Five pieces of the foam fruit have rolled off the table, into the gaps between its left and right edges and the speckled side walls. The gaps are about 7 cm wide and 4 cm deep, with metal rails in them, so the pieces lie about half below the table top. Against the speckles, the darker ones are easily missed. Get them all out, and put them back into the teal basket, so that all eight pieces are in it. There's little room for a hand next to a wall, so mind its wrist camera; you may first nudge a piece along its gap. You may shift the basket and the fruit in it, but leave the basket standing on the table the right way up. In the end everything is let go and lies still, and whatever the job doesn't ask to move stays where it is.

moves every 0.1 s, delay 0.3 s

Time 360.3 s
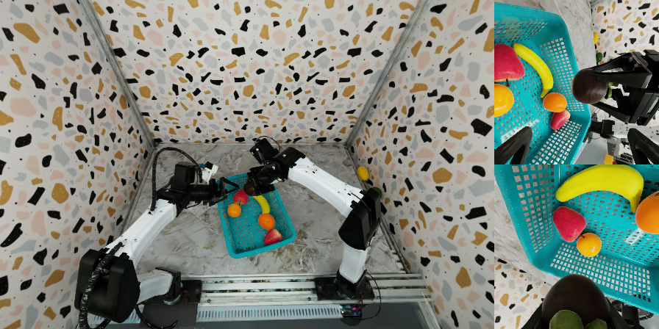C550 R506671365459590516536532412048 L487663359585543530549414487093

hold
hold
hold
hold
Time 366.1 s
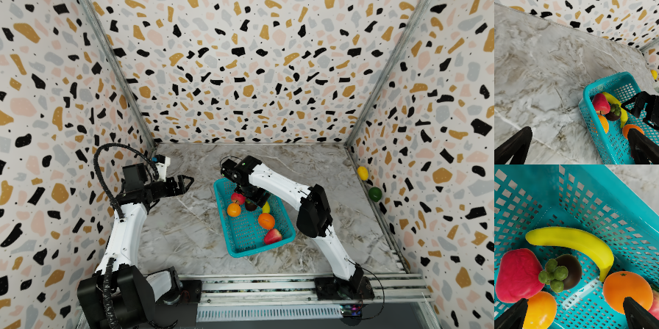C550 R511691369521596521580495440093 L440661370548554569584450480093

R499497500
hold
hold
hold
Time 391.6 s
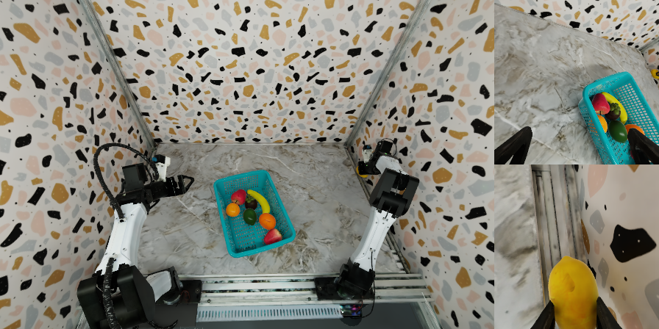C550 R656709423521586547598482489037 L440661370548554569584450480094

R496474504505500499500
R499483504504500499500
R501494502
R501502501
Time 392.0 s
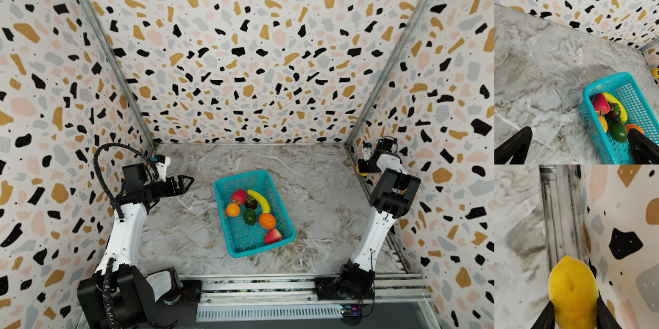C550 R654702423521584550598482489037 L440661370548554569584450480094

R501504501
R501504501
R502503501
R502502501
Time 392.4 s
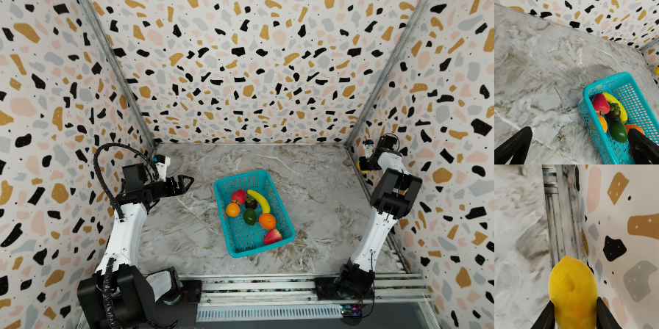C550 R654700424521583551598482489037 L440661370548554569584450480094

R502502501
R501502501
R501502500
R501503500
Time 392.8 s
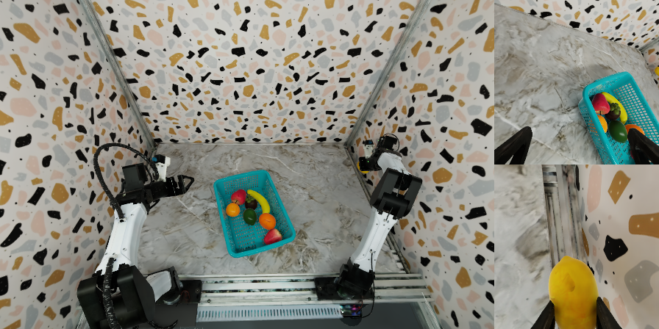C550 R654700424521583551598482488037 L440661370548554569584450480094

R501503499
R501503499
R500502499
R500502499
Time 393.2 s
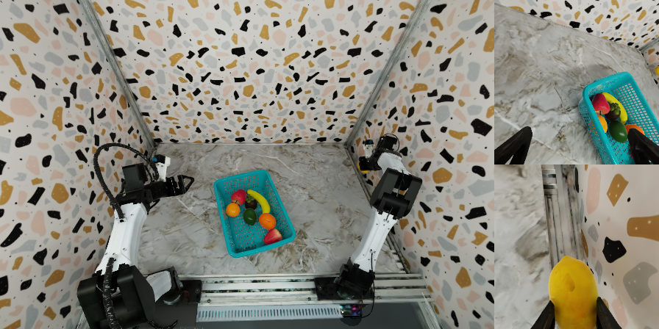C550 R654700424521583552598482488037 L440661370548554569584450480094

R500502499
R500502499
R500502500
R497501499
R494500497499500501500
R482497492498499502500
R470491489498498503500
R452479484499497504500
R440465482500497504500
R431459477500497505500
R428461474499497505500
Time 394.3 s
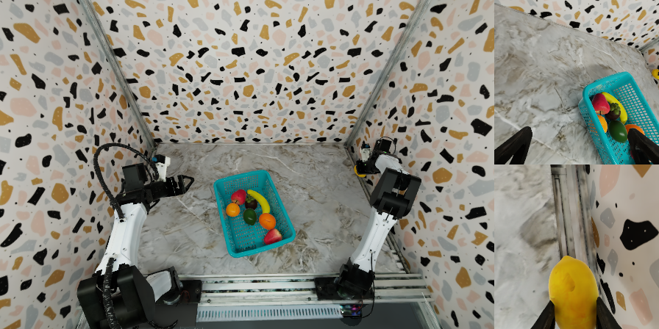C550 R647705419517587547598485491037 L440661370548554569584450480094

R428468467497498506500
R429474462495499506500
R430477459494500505500
R431477457493500504500
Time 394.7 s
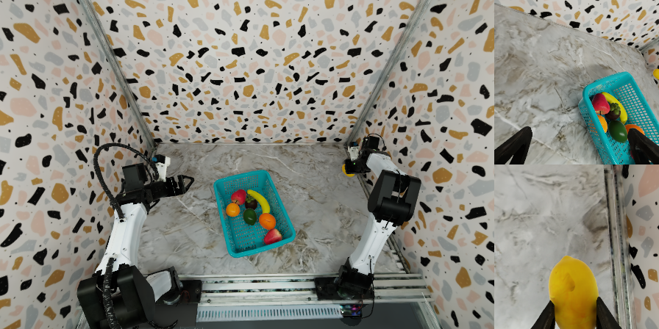C550 R626695414511587548599489496037 L440661370548554569584450480094

R433476456493500503500
R434477453493501502500
R436479450493501501500
R438480448492502500500
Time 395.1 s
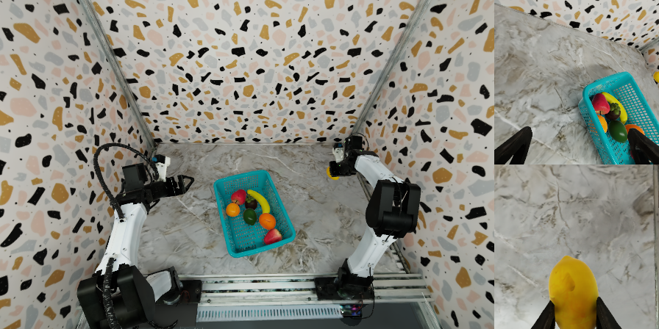C550 R599687402503590544600495503037 L440661370548554569584450480094

R440481447492502499500
R443482447492502498500
R445482445493503498500
R447482444493503497500
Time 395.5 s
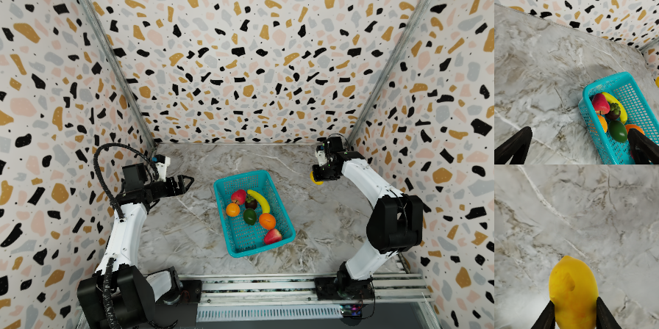C550 R575680389499591541600498508037 L440661370548554569584450480094

R449481445495504496500
R450478447496504496500
R451483450498504496500
R453489451499504495500
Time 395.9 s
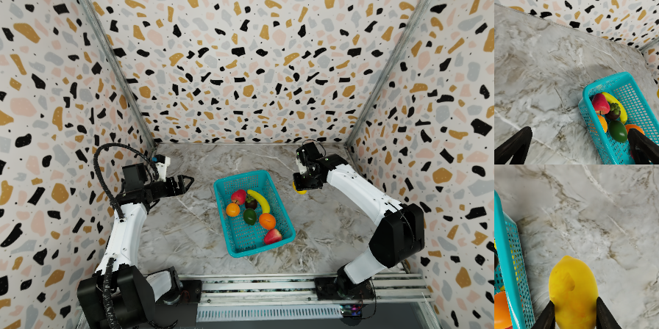C550 R555676374497593536599498513037 L440661370548554569584450480094

R457506452500504494500
R459520455500504493500
R463535461501505493500
R466546465501505493500
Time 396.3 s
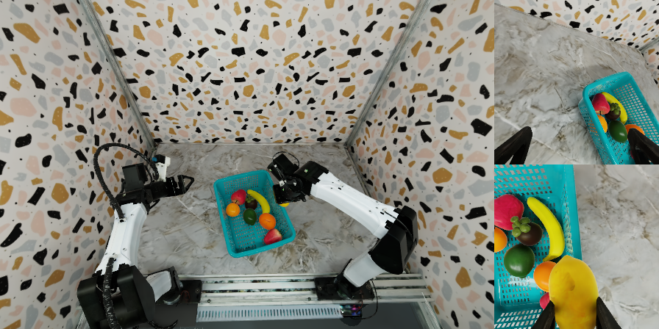C550 R534672357496594534598498518037 L440661370548554569584450480094

R474552474502505494500
R478552482504504496500
R487547492505504497500
R491543498505504498500
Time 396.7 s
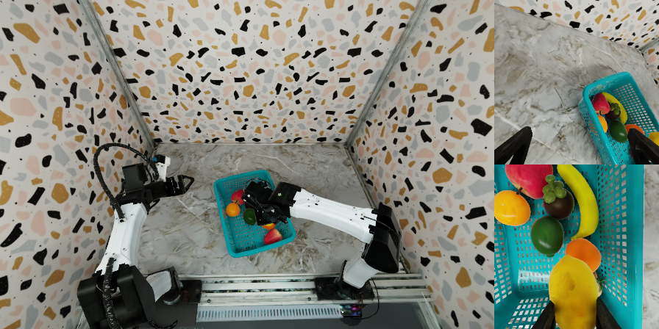C550 R519683342499595532598494521037 L440661370548554569584450480094

R495533503505503498500
R498526504504503498500
R501517504504502497500
R503512504503501497500
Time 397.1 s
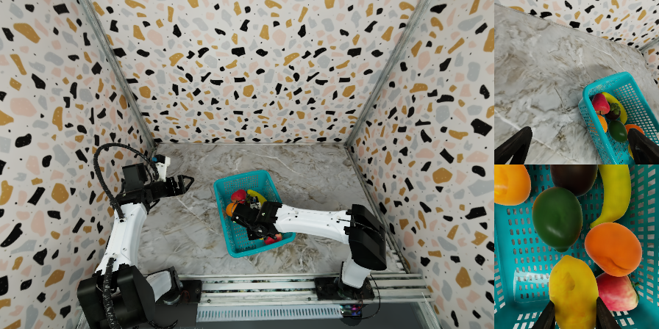C550 R513698337500595533598493519037 L440661370548554569584450480094

R505509503503501496524
R506507502503500495524
R508506502502500494515
R509506501502500493500
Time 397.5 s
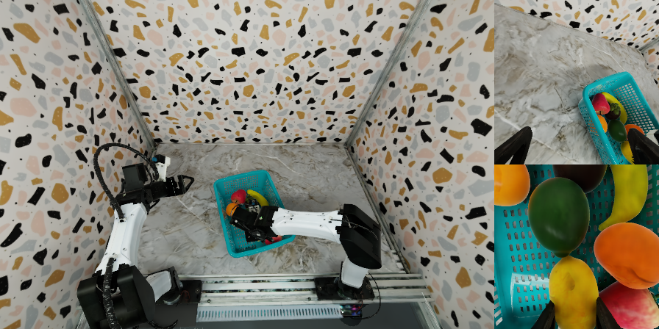C550 R511703338498594534598496517045 L440661370548554569584450480094

R510506500502500493500
R510506500502500493500
R509505500501500494500
R508504499500501495500
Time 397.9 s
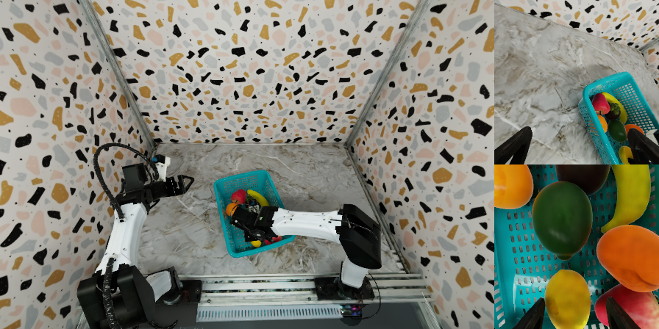C550 R511703338497594535598496517060 L440661370548554569584450480094

R507503499500501496500
R505501499
R502500499
hold
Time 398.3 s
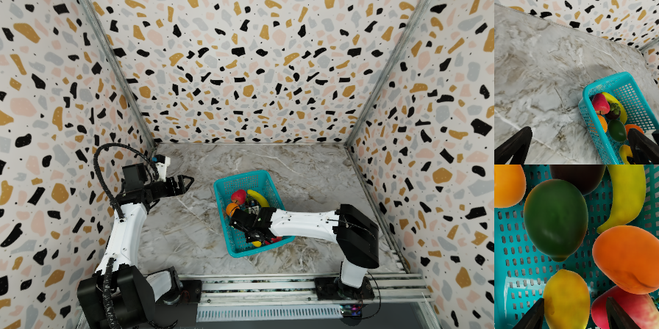C550 R512704338501593536598492517060 L440661370548554569584450480094

hold
hold
hold
R499497500
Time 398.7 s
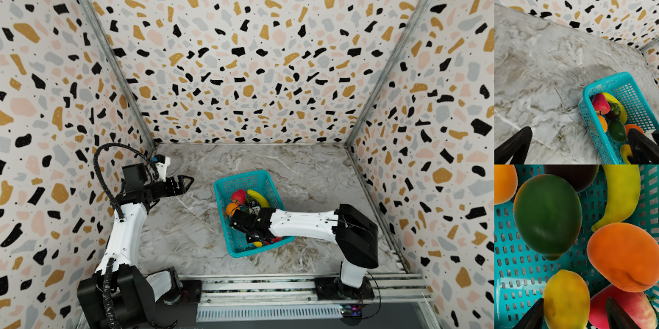C550 R514704338504593536598490517060 L440661370548554569584450480094

R499494500
R500482501
R501470502
R506454507500499503513
R514442512500499505513
R530440519500498507524
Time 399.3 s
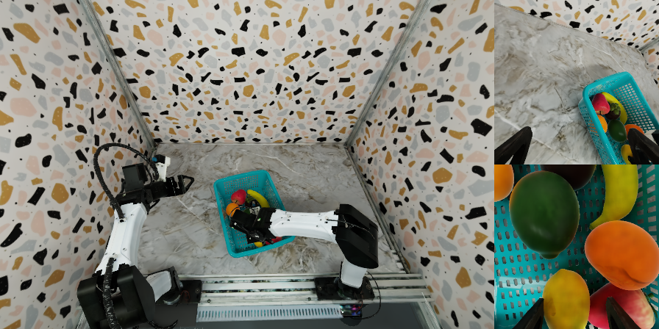C550 R514703338505593536598488517060 L440661370548554569584450480094

R544444526499498508518
R556457529499496508514
R563470528500493507505
R566481526502490506500
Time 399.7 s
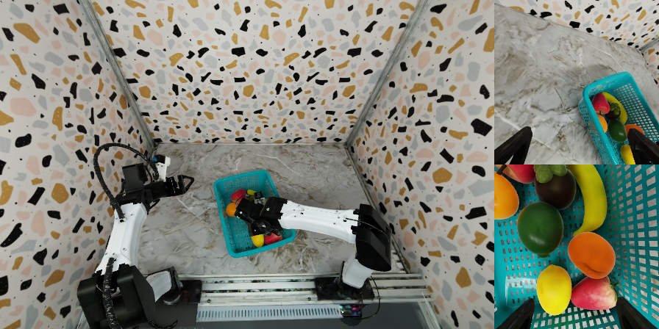C550 R522687344502593537599492515089 L440661370548554569584450480094

R563483528505488508500
R554483529508487508500
R545483529511486508500
R529484524511486507500
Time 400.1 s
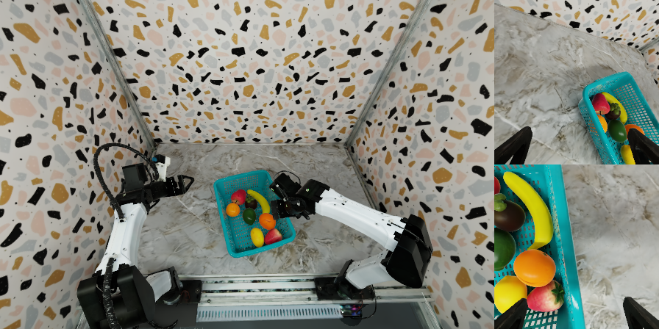C550 R544682352500593536599495513093 L440661370548554569584450480094

R518486520511487506500
R505486516510488506500
R499487514509490506500
R495487511508493505500
